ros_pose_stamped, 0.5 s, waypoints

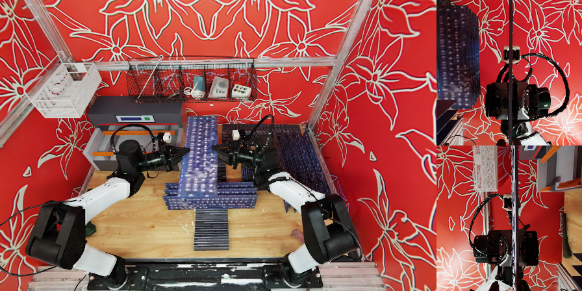R 353 -44 284, 30 95 0, 0 0 -100, 16. L 350 60 279, 31 -95 1, -1 0 100, 2. Camera -125 -60 873, 64 1 -76, -1 -100 -2
right_pose: {position: {x: 0.3526, y: -0.0439, z: 0.2844}, orientation: {x: -0.699, y: 0.109, z: -0.107, w: 0.698}}
right_gripper: {position: 0.0157}
left_pose: {position: {x: 0.3500, y: 0.0602, z: 0.2788}, orientation: {x: 0.697, y: 0.109, z: 0.114, w: 0.700}}
left_gripper: {position: 0.0022}

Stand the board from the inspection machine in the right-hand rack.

right_pose: {position: {x: 0.3548, y: -0.0432, z: 0.2792}, orientation: {x: -0.695, y: 0.105, z: -0.111, w: 0.702}}
right_gripper: {position: 0.0000}
left_pose: {position: {x: 0.3500, y: 0.0603, z: 0.2787}, orientation: {x: 0.697, y: 0.108, z: 0.112, w: 0.700}}
left_gripper: {position: 0.0000}
